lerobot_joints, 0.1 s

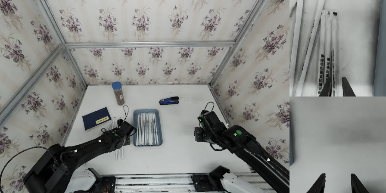R joints 26 56 51 -63 15 29, 203 -245 166, 46 -4 -89, -9 -100 0, 40. L joints -37 79 34 -26 -16 -41, 234 187 30, 41 5 -91, 11 -99 0, 16. Camera -60 51 789, 65 -1 -76, -2 -100 0
{"right_j1.pos": 26.1, "right_j2.pos": 56.2, "right_j3.pos": 51.2, "right_j4.pos": -63.0, "right_j5.pos": 14.6, "right_j6.pos": 29.3, "right_grip.pos": 44, "left_j1.pos": -37.3, "left_j2.pos": 79.3, "left_j3.pos": 33.8, "left_j4.pos": -26.2, "left_j5.pos": -15.8, "left_j6.pos": -40.9, "left_grip.pos": 18}

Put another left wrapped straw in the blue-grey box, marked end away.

{"right_j1.pos": 26.1, "right_j2.pos": 56.2, "right_j3.pos": 51.2, "right_j4.pos": -63.0, "right_j5.pos": 14.6, "right_j6.pos": 29.3, "right_grip.pos": 44, "left_j1.pos": -37.3, "left_j2.pos": 80.1, "left_j3.pos": 33.4, "left_j4.pos": -26.1, "left_j5.pos": -15.7, "left_j6.pos": -40.7, "left_grip.pos": 18}
